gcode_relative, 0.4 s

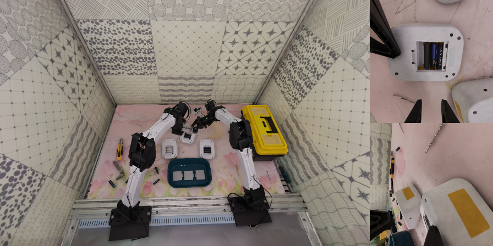R 482 -58 63, -5 83 -56, 27 -53 -81, 0. L 432 21 101, 23 -18 -96, -90 34 -28, 25. Camera -110 63 902, 60 -7 -80, -9 -100 2

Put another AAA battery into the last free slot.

T1 G91 G1 X0.0 Y0.0 Z0.0 A0.0 B-0.3 C0.0 S0.0
T2 G91 G1 X2.4 Y108.1 Z-6.2 A-4.8 B5.5 C14.4 S25.8
